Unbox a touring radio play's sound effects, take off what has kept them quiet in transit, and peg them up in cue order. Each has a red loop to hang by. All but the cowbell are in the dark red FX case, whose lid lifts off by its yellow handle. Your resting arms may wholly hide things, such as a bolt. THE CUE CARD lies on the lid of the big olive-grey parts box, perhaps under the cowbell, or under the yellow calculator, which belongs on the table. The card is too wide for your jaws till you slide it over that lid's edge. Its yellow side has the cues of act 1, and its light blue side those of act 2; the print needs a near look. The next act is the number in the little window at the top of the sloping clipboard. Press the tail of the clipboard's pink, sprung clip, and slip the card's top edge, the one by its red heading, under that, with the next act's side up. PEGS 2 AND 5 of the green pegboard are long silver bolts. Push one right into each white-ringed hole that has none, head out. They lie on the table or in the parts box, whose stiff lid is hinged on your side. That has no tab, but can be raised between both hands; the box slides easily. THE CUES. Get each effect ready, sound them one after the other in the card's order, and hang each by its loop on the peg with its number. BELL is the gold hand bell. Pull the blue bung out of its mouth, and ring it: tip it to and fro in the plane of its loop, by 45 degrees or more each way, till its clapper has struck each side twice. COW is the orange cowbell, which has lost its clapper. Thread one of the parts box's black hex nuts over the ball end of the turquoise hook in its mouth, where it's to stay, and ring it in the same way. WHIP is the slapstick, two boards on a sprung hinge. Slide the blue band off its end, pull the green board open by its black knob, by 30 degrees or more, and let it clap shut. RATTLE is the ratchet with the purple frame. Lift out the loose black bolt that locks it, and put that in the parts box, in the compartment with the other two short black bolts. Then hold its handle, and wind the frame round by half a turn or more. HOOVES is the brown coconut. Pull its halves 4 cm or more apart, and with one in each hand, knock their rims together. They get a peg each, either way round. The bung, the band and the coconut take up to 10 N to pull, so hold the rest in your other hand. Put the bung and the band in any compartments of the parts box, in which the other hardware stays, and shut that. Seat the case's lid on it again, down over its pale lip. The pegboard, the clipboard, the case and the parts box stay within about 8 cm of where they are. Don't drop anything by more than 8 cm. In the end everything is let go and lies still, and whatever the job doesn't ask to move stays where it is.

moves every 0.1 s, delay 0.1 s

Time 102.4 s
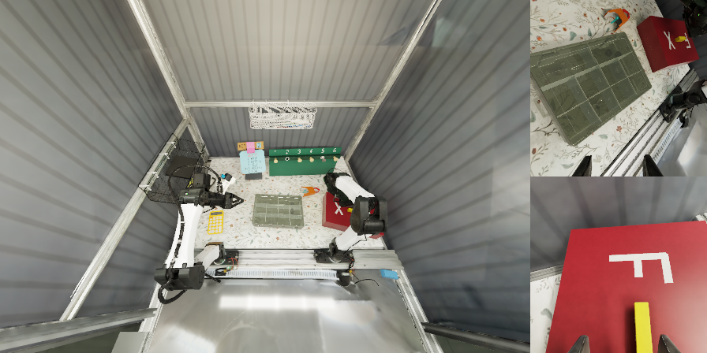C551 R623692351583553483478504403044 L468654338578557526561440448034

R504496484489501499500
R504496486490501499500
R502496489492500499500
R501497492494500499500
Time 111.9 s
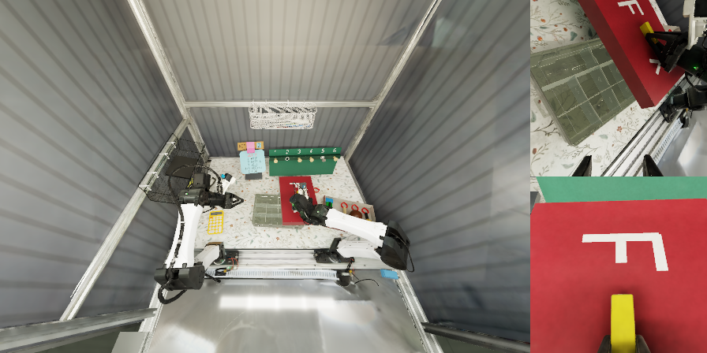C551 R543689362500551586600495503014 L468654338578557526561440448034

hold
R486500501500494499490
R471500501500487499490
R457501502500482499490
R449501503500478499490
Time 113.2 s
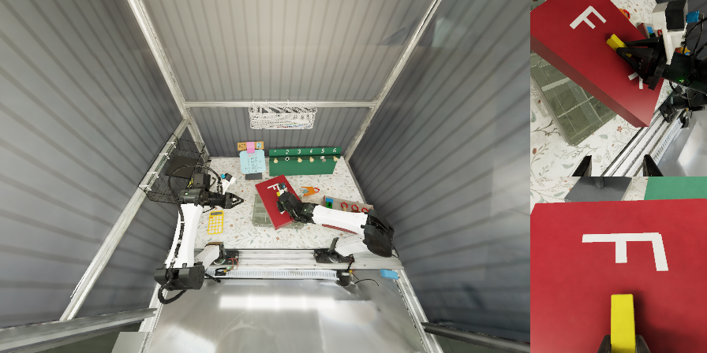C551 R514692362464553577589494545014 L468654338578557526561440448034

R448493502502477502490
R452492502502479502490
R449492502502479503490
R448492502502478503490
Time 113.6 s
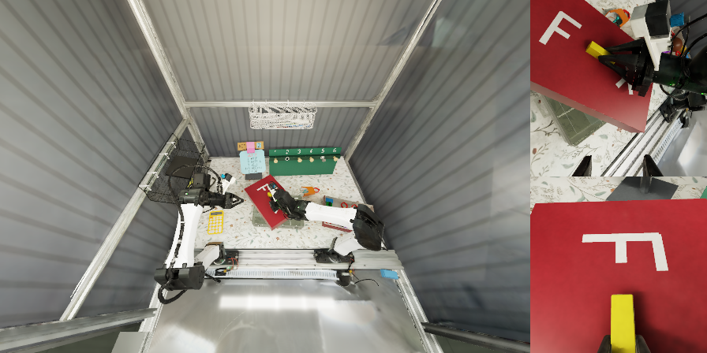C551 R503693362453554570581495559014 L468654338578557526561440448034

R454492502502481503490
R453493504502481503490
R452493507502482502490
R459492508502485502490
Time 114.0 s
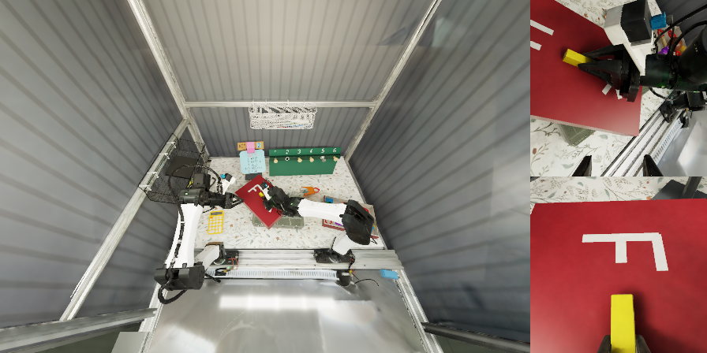C551 R491693363442554561570495571014 L468654338578557526561440448034

R459493511502486502490
R459494514501487502490
R465495513501489502490
R465499514500489501490
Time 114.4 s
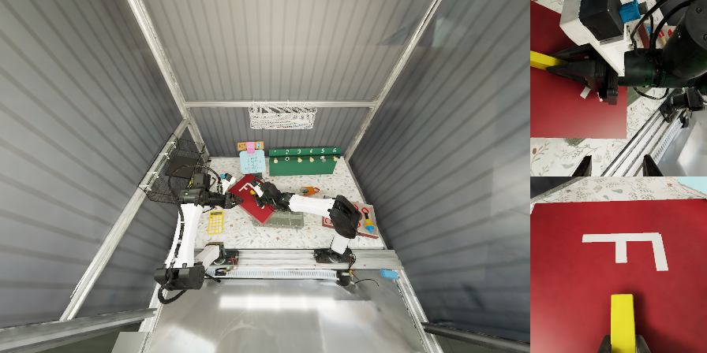C551 R476691367434552554561496579014 L468654338578557526561440448034

R466501516500489500490
R470500516500491500490
R469502517500491499490
R468503517499490499490
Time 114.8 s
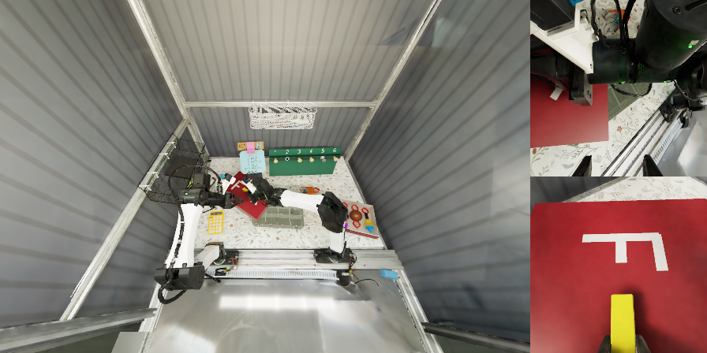C551 R467691371430551549555496583014 L468654338578557526561440448034

R472502516499491499490
R471504517499491499490
R470506517499490498490
R473505515499491499490
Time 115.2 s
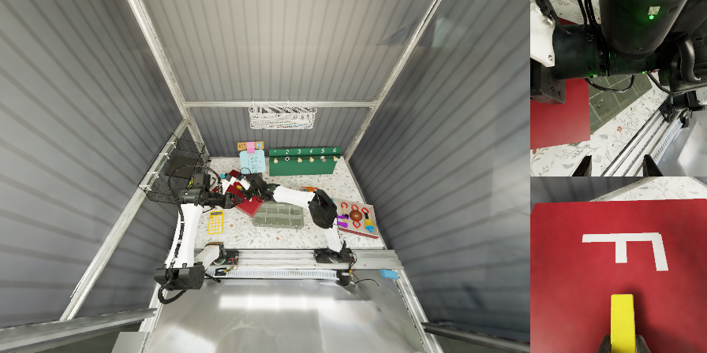C551 R456690376426551545550496587014 L468654338578557526561440448034

R473507515499490498490
R472508515498490497490
R468505518499489498490
R470508517499490498490
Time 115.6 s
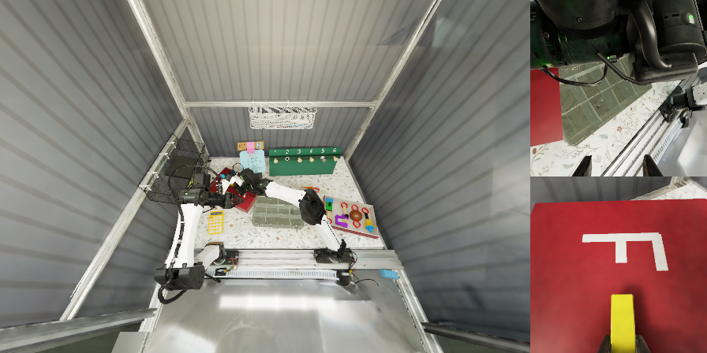C551 R447689381423550541545496589014 L468654338578557526561440448034

R479514512498491497490
R484519509497492496490
R490528506497493496490
R493534506497494496490
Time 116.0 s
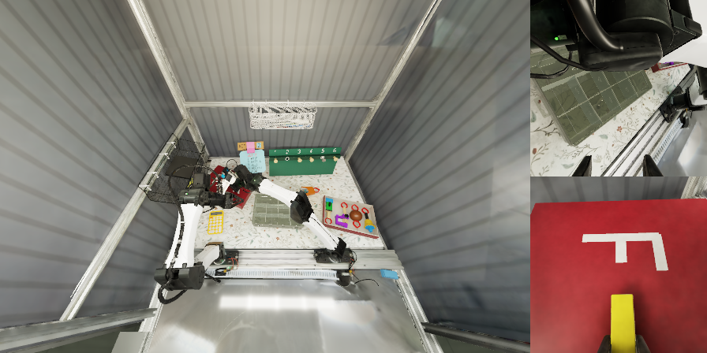C551 R437690385421549537539495592014 L468654338578557526561440448034

R497541505497495496490
R497541506498496498490
R498538506499497499490
R497533506500497501490
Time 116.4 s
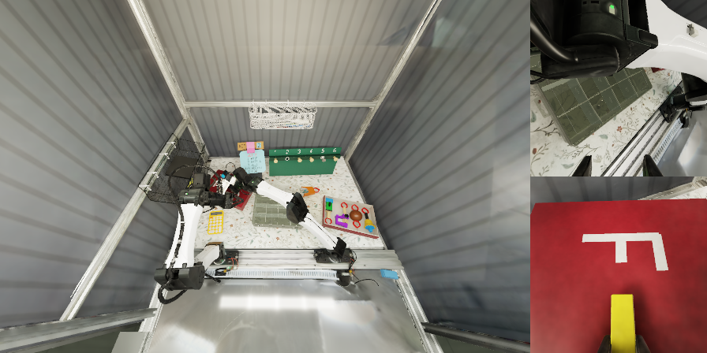C551 R436700386422553534537496593014 L468654338578557526561440448034

R497528506500497502490
R497526506500497502490
R498524506500497502490
R499522506500497502490
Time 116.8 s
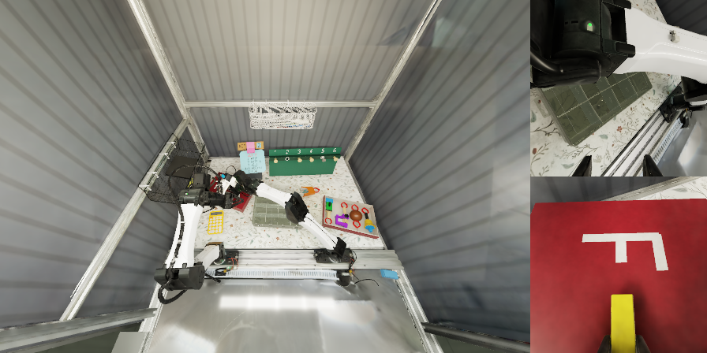C551 R436706386422553533537496593014 L468654338578557526561440448034

R500521505
R500521505
R500520505
R500520504
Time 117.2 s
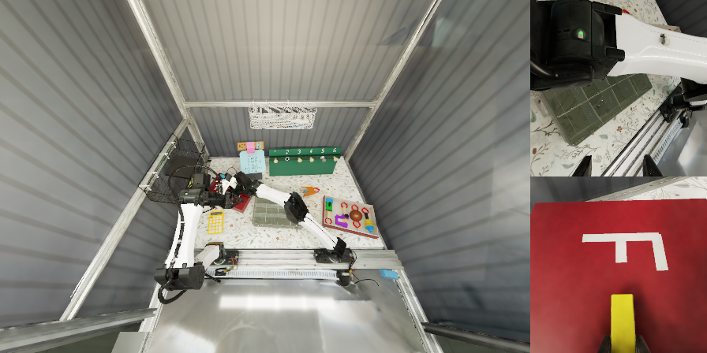C551 R436709386422552534537496593014 L468654338578557526561440448034

R500522504
R501520504
R501517504
R501515504
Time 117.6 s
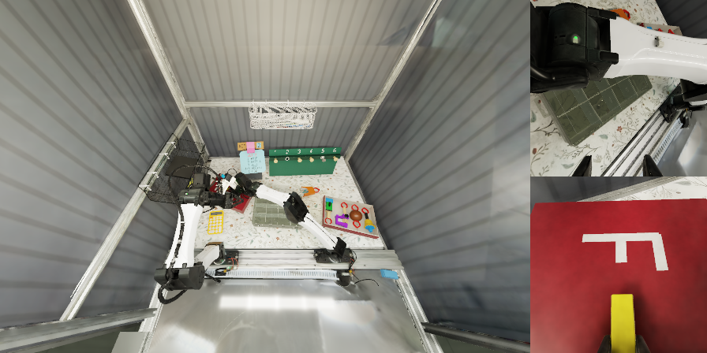C551 R435711386422552534537496593014 L468654338578557526561440448034

R501514503
R501514503
R501514503
R502514503
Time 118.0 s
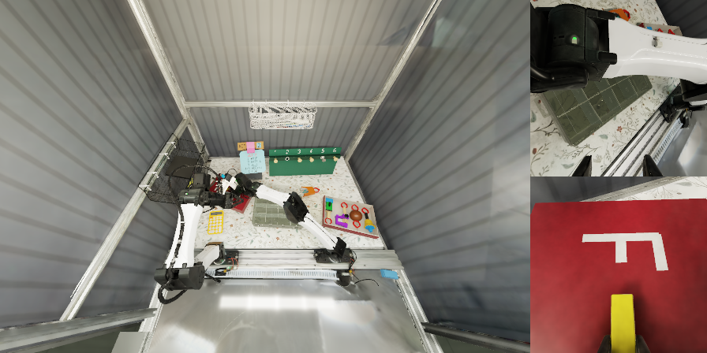C551 R435711386421552533536496593014 L468654338578557526561440448034

R502510502
R500504500
R500503498
R500503498
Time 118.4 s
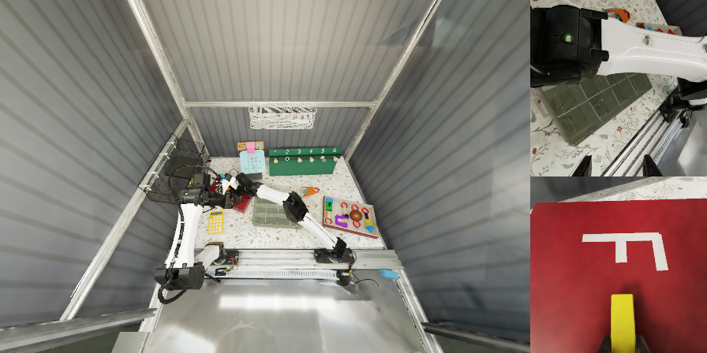C551 R436714388420551532535496594014 L468654338578557526561440448034

R500502498
R500502498
R500502498
R500502498
R500502499
R500502499
R501502499
R501502499
R501502499
R501502499
R501502499
R501502500
R501502500500500499527
R500502499500500499527
R500501500500500499522
hold
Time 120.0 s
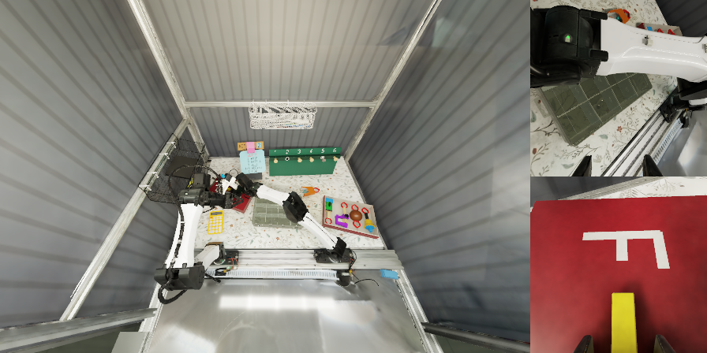C551 R436714387420552531535497594039 L468654338578557526561440448034

hold
hold
hold
hold
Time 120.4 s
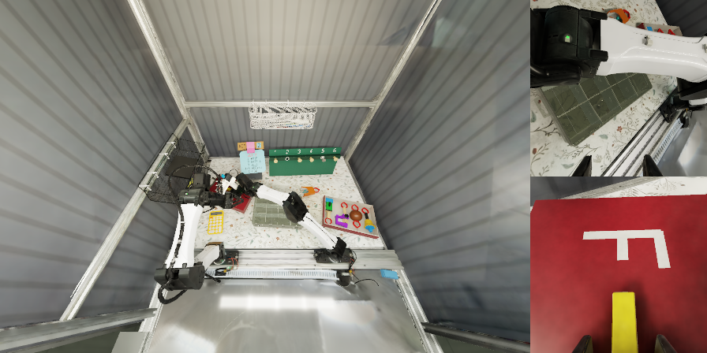C551 R436714387421552531535497594040 L468654338578557526561440448034

R509488498
R517477494
R528469490
R534459489500501499500
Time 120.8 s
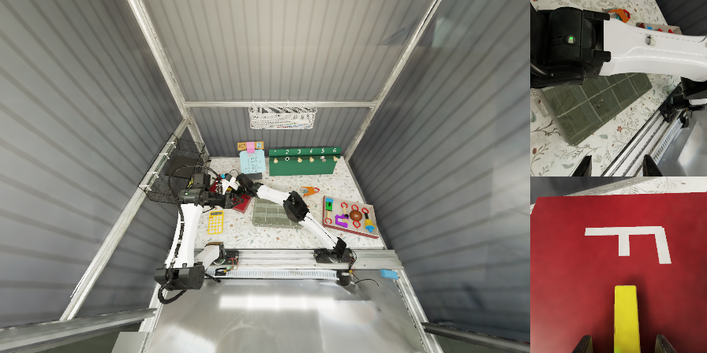C551 R438714386421553531534497594040 L468654338578557526561440448034

R526458495
R528453499504501502500
R533453498505500502500
R534456496504500501500
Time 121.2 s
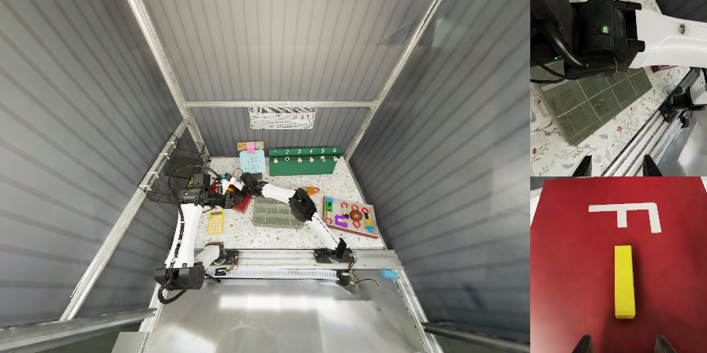C551 R448711383424558530535498594040 L468654338578557526561440448034

R537454497505500501500
R538455497505500501500
R544460494504499500500
R531466496504499501500
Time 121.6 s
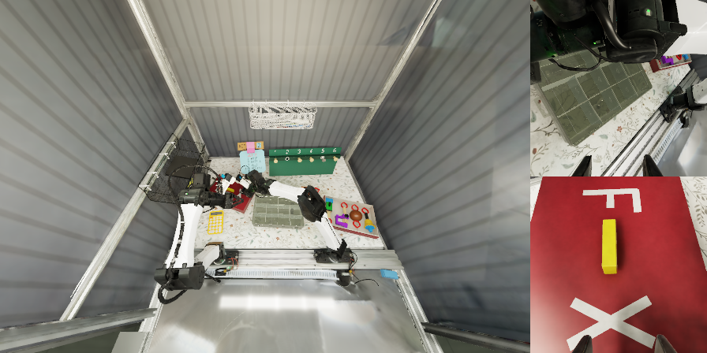C551 R460705382427561531536495593040 L468654338578557526561440448034

R532468495503499501500 L501508507503503503466
R534471493503498500500 L501517513505506505466
R543473489502498499500 L502526519507509508486
R532471493502498501500 L501523516505507507500
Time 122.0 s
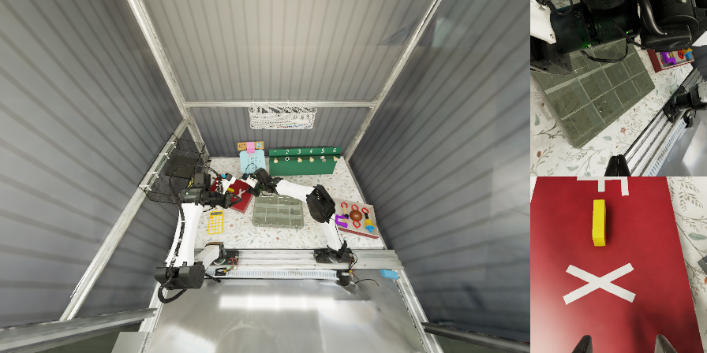C551 R471701381429563532536494593040 L468656339577558526561443445000

R533470493503499502460 L501524518507508508500
R535474491502498501460 L501526521509510509500
R544479487501498500483 L502533525510512511500
R533478492 L501527519508510509500
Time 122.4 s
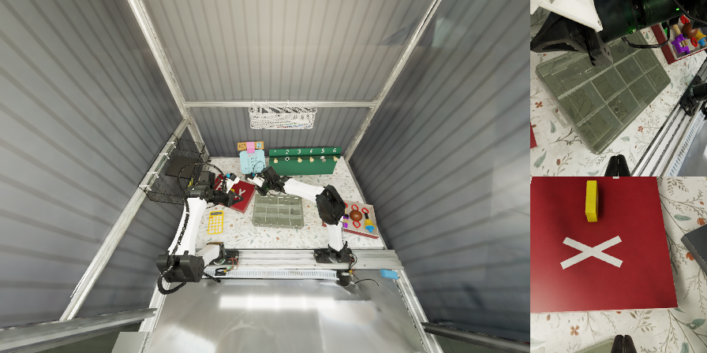C551 R484698379431566531536493593000 L469664345575562522559450437000

R533478492502498502500 L501526520509510509500
R535481490502498501500 L501526521511511510500
R543486486 L502533525510512511500
R533485489 L501528518507509509500
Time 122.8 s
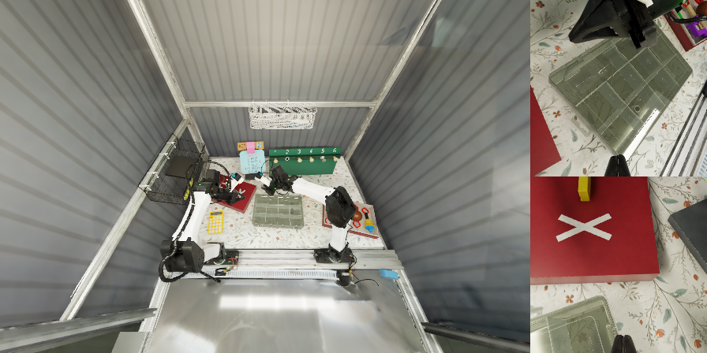C551 R493696379432567532537493593000 L469671350573566520557459428000

R533485490501498502500 L501527519508510509500
R534488488501497502500 L501528520510511510500
R542492485500497501500 L502534524510513511500
R533491488 L501528518508510509500
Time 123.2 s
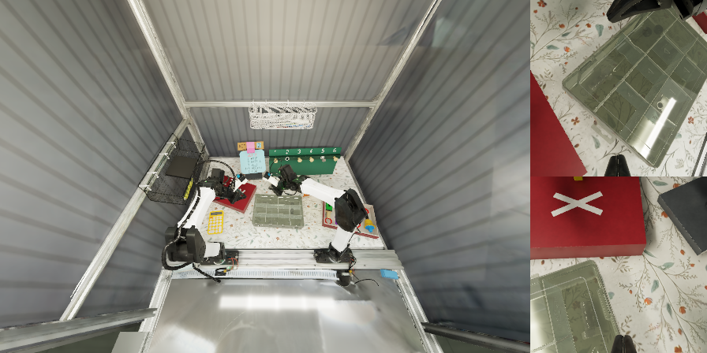C551 R505695378433568532537493593000 L469679356569570517552469421000

R531491488501497503500 L501528519509510509500
R533495486501497503500 L501528520510511509500
R540499483500497503500 L502534523510512511500
R531495488501498503500 L502528517507509509500
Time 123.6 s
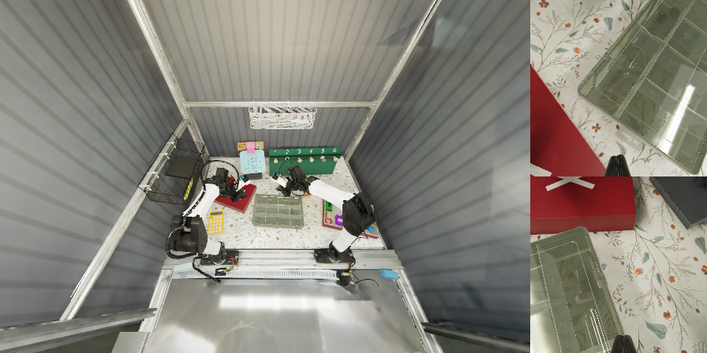C551 R516696376434568531538495592000 L470687362565574517546479414000

R529495488502497503500 L501527517507509509500
R530499486501496504500 L501526517508510509500
R538504483500497504500 L502532520508511510500
R529500486501498503500 L502524516506508508500
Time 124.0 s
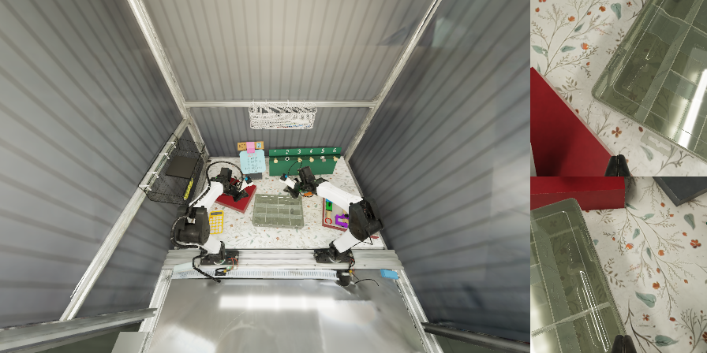C551 R527697375434568532539495592000 L470695367561578515539488409000

R526500485502497504500 L503520513506507506500
R527502484502496504500 L504518511506505505500
R536507483501497505500 L505522510505505504500
R527503488501497504500 L504520506503504504500
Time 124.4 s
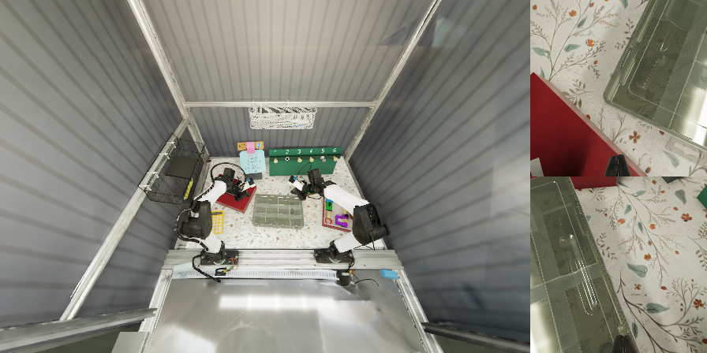C551 R539700373434567533541496591000 L471700371558580516533495406000

R524503485502496505500 L504522503501503503500
R525505484502495505500 L506521501
R533510481501497506500 L508524499
R524505485502497505500 L506521498
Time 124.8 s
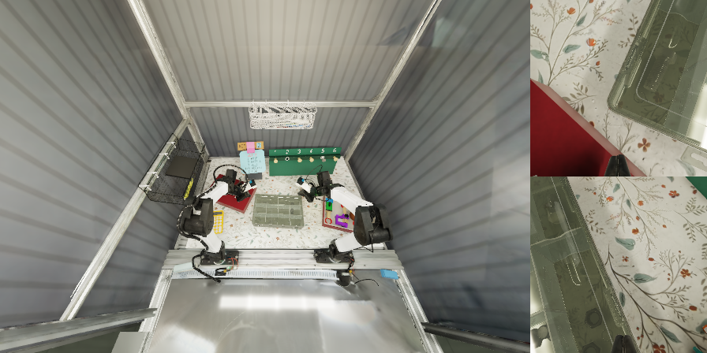C551 R550703373433566534543497590000 L472705372557580517531498405000

R519506484502496505500 L504515500
R515506484503495505500 L502509501
R515508484502496505500 L501507500
R509513485501497505500 L501508499
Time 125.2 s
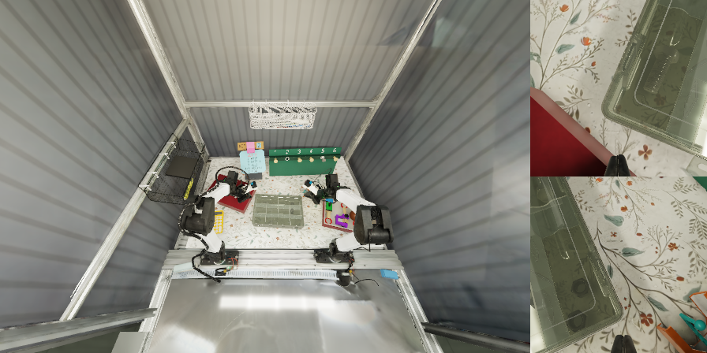C551 R559707372432564536544496590000 L473708372557580517530499404000

R500514486500496505500 L501508498
R496516487500497505500 L501507498
R495513491500497504500 L500505497
R494510493501498504500 L499503498
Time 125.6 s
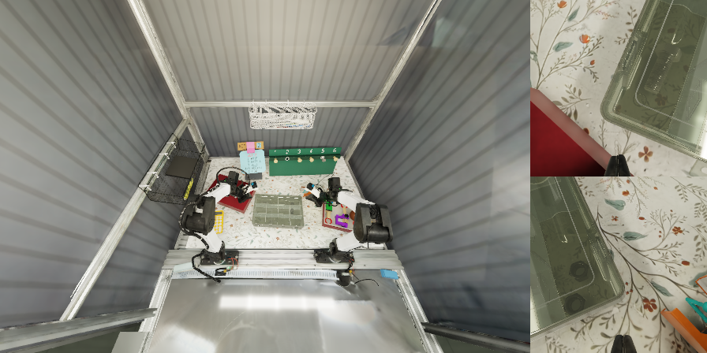C551 R561712369431563535543497590000 L473709372556581516530498405000

R493507494501498504500
R492508493501498504500
R491508492500498504500
R490508492499499504500
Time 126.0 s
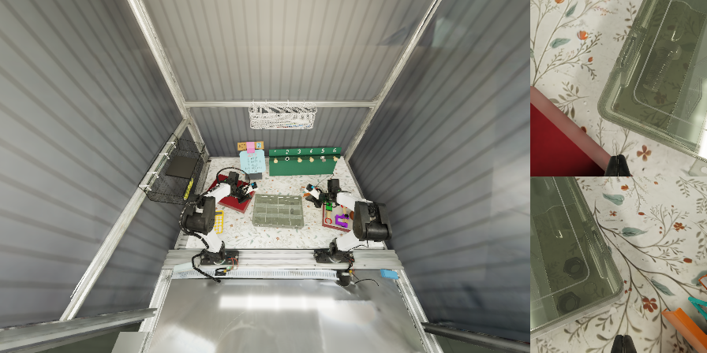C551 R561714370431563536543495590000 L473710372556581516530498405000

R490506492499499504500
R491503491499499504500
R493502491499499503500
R494501491498498503500
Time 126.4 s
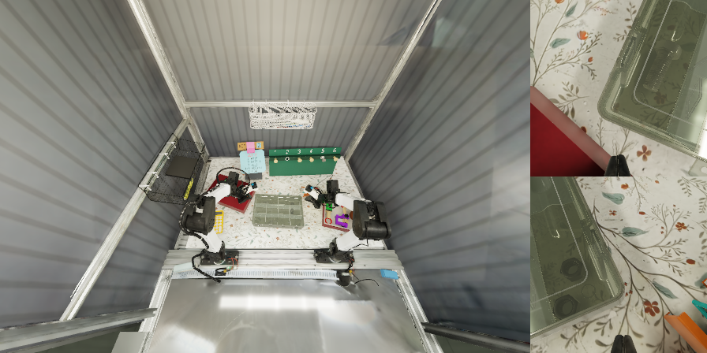C551 R560716371431562537543495590000 L473710372556581516530498405000

R494501490498498503500
R494501490498498503500
R494501491498498503500
R495499493499499503500
